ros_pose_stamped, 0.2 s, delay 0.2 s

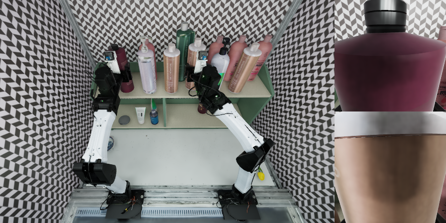R 493 -63 523, 99 9 10, 9 -100 1, 73. L 484 300 527, 100 0 8, 0 -100 0, 77. Camera -110 65 899, 63 1 -78, 0 -100 -1
right_pose: {position: {x: 0.4926, y: -0.0628, z: 0.5227}, orientation: {x: -0.672, y: -0.034, z: -0.739, w: 0.029}}
right_gripper: {position: 0.0731}
left_pose: {position: {x: 0.4844, y: 0.2997, z: 0.5266}, orientation: {x: 0.677, y: 0.000, z: 0.736, w: 0.002}}
left_gripper: {position: 0.0767}

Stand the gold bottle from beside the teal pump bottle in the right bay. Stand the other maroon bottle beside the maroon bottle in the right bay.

right_pose: {position: {x: 0.4897, y: -0.0650, z: 0.5273}, orientation: {x: -0.668, y: -0.033, z: -0.742, w: 0.030}}
right_gripper: {position: 0.0329}
left_pose: {position: {x: 0.4853, y: 0.2995, z: 0.5302}, orientation: {x: 0.669, y: 0.000, z: 0.743, w: 0.001}}
left_gripper: {position: 0.0363}
